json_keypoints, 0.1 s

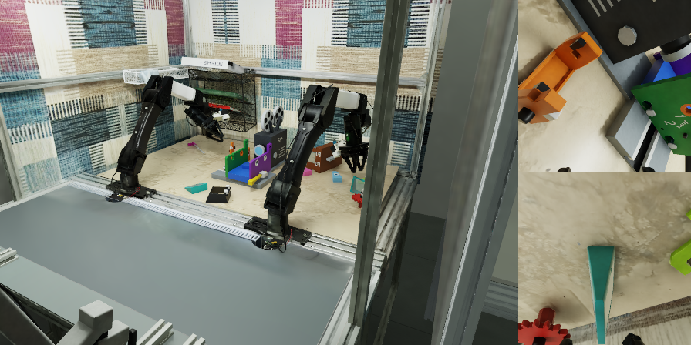R 395 -435 94, -12 -23 -97, 87 -48 1, 35. L 437 190 113, 2 -82 -57, -58 -47 67, 40. Camera -864 -705 576, 82 44 -37, 47 -88 0
{"right": {"points": [409.5, -407.3, 210.2, 371.0, -421.6, 94.1, 419.2, -448.3, 94.5]}, "left": {"points": [434.7, 288.9, 180.8, 419.5, 175.8, 133.0, 454.2, 204.1, 92.8]}}

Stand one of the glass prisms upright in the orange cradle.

{"right": {"points": [408.3, -406.6, 211.0, 368.0, -420.6, 95.4, 417.2, -447.7, 95.2]}, "left": {"points": [445.0, 296.9, 177.3, 427.9, 184.5, 128.2, 475.1, 207.3, 97.4]}}
